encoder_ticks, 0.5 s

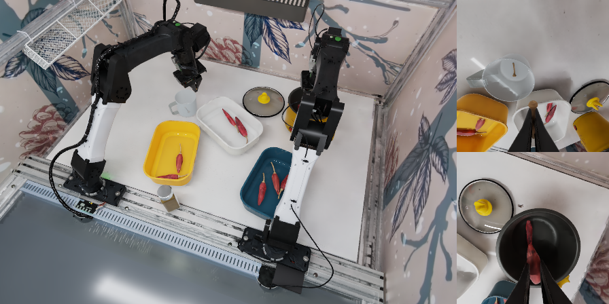R joints 1 134 138 -78 -2 -14, 509 -286 162, 27 5 -96, 27 -96 2, 16. L joints -22 130 124 -77 2 -75, 437 124 123, 11 -8 -99, 80 -59 13, 4. Camera -252 -246 842, 53 18 -83, 33 -94 0
2063,3568,3620,1157,2023,1885,16,1794,3530,3463,1177,2072,1194,4

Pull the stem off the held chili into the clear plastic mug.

2055,3542,3333,1448,2087,1847,15,1822,3553,3320,1240,2053,1225,1
